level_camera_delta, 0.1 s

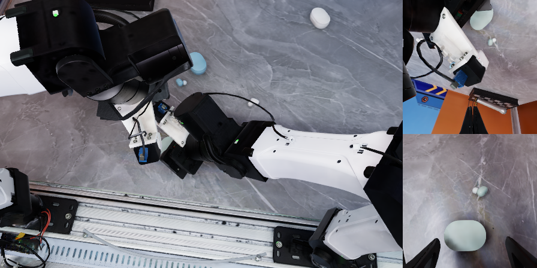R -54 653 281, -55 76 35, 53 -1 85, 80. L -92 476 303, 11 88 46, -97 20 -16, 0. Camera 701, 0 91 42, 100 0 0

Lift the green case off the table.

R496495499501500502501 L500500500
